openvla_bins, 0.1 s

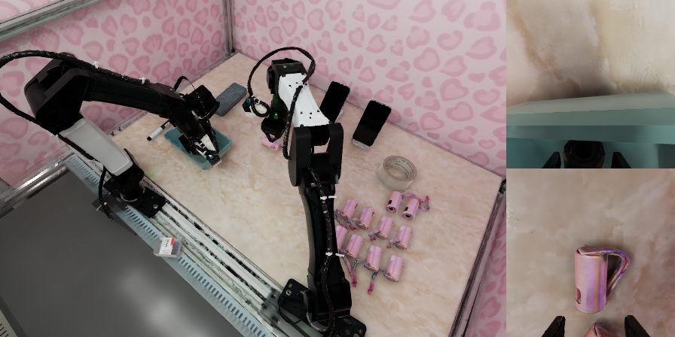R 68 -111 888, -8 47 88, 48 -75 45, 40. L -150 -64 913, 23 43 87, -80 60 -8, 34. Camera 733, 0 -58 -81

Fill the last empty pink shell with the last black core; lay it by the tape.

128 128 128 128 128 128 109 127 119 125 122 120 133 113
